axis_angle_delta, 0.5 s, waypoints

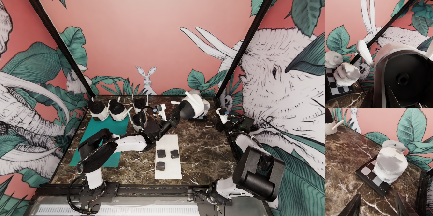R 406 -353 163, 80 48 -36, 58 -79 22, 53. L 351 -109 272, 71 -67 24, -60 -39 70, 17. Camera -56 -34 795, 64 3 -77, 6 -100 1

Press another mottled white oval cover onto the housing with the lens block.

right position: 2.5 -2.4 -0.6; rotation: -0.75 -0.65 0.09 28.2; gripper: 5.4
left position: -0.2 -0.2 -0.5; rotation: 0.72 -0.66 0.22 58.9; gripper: 0.0
